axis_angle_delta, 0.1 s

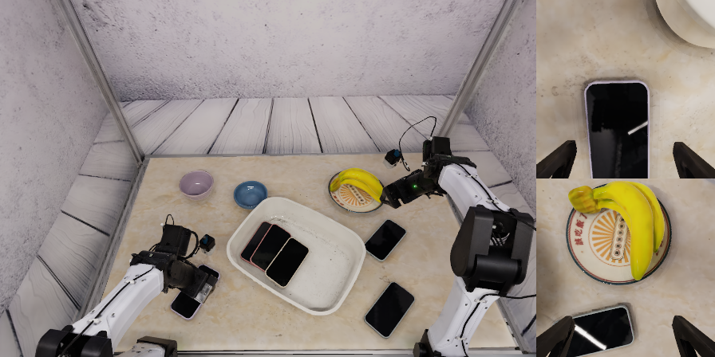R 456 -324 133, 42 26 -87, 52 -86 -1, 87. L 216 253 56, 28 -17 -94, -51 -86 0, 87. Camera -146 37 885, 66 2 -75, 1 -100 -2

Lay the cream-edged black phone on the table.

right rotation: 0.70 -0.17 0.69 0.1; gripper: 8.7
left position: -0.3 -1.8 3.4; rotation: 0.86 0.44 0.28 2.2; gripper: 8.7
